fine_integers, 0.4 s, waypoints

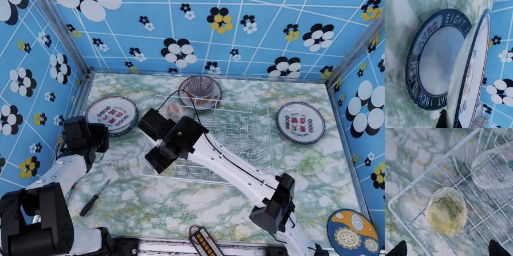R 276 130 182, 19 26 -95, 76 -65 -2, 80. L 395 375 95, 75 0 -66, 66 -2 75, 5. Camera 10 39 865, 47 1 -88, 5 -100 1
27550,13028,18229,-26827,-12302,-4297,7962,39490,37520,9546,17393,16968,7910,497

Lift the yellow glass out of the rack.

27547,14186,17850,-26904,-12400,-4506,8088,40637,37630,10558,16412,16336,8553,0
